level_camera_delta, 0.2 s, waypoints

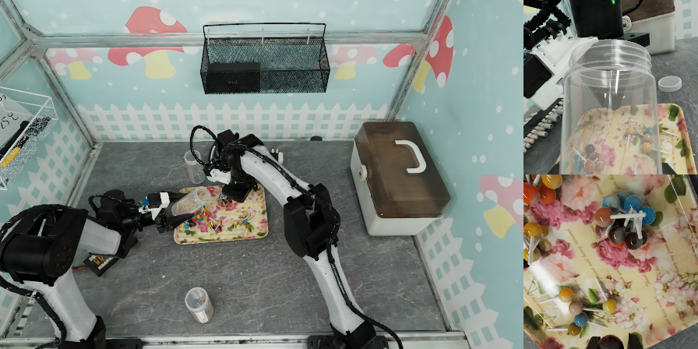R -64 764 527, -11 99 11, 44 -5 90, 13. L -205 725 468, 94 5 34, 31 27 -91, 55. Camera 864, 1 78 63, 100 -1 0

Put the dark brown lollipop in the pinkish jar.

R477431479512476515493 L500500500500500500460
